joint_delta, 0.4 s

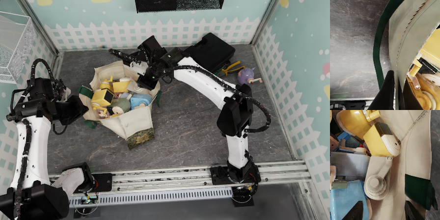R joints 43 114 112 -53 -5 -23, 360 58 204, 34 45 -82, 90 -41 15, 50. L joints 11 59 58 -62 26 -19, 242 284 187, 48 -32 -81, 30 -81 50, 3. Camera -158 1 873, 49 -3 -87, -6 -100 0

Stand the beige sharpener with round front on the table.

R501560487547453462499 L500500500500500500497
